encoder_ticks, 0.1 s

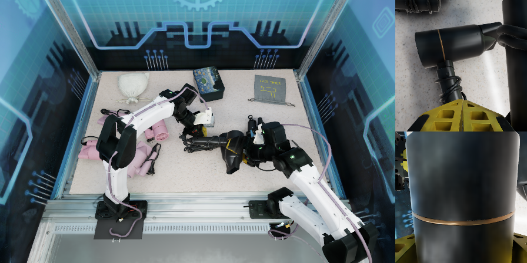R joints 23 45 38 -40 -31 56, 179 -134 180, 34 70 -63, -18 -61 -77, 65. L joints -36 113 91 -54 40 55, 278 -25 130, -23 -61 -76, -97 17 15, 0. Camera -172 -1 943, 50 0 -87, 0 -100 0
2311,2558,2484,1588,1701,2684,65,1642,3329,3079,1431,2498,2678,0

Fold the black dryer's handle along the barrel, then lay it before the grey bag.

2311,2558,2484,1588,1698,2684,25,1624,3205,2954,1494,2476,2648,0
